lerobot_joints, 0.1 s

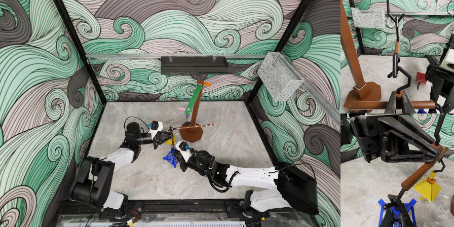R joints 61 80 32 32 8 4, 219 48 170, 58 77 -26, 80 -60 -1, 10. L joints -15 84 34 47 67 1, 281 64 229, 13 -99 -1, -99 -13 0, 10. Camera -135 75 876, 65 -1 -76, -1 -100 1
{"right_j1.pos": 61.3, "right_j2.pos": 80.1, "right_j3.pos": 31.8, "right_j4.pos": 32.5, "right_j5.pos": 7.6, "right_j6.pos": 3.5, "right_grip.pos": 11, "left_j1.pos": -15.4, "left_j2.pos": 83.8, "left_j3.pos": 34.3, "left_j4.pos": 47.4, "left_j5.pos": 66.8, "left_j6.pos": 1.5, "left_grip.pos": 11}

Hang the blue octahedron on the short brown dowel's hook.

{"right_j1.pos": 61.3, "right_j2.pos": 80.1, "right_j3.pos": 31.8, "right_j4.pos": 32.5, "right_j5.pos": 7.6, "right_j6.pos": 3.5, "right_grip.pos": 34, "left_j1.pos": -15.4, "left_j2.pos": 83.8, "left_j3.pos": 34.3, "left_j4.pos": 47.4, "left_j5.pos": 66.8, "left_j6.pos": 1.5, "left_grip.pos": 0}
